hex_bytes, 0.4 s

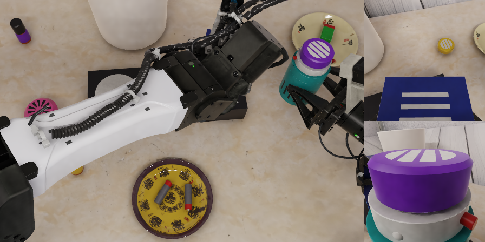R 232 593 353, -70 4 71, 71 8 70, 66. L 78 564 384, 13 63 76, 98 3 -18, 64. Camera 745, 2 91 42, 100 -2 0

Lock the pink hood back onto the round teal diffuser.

7FB7FF8047EF7F7807BE278C83086E82B80E7E0C05
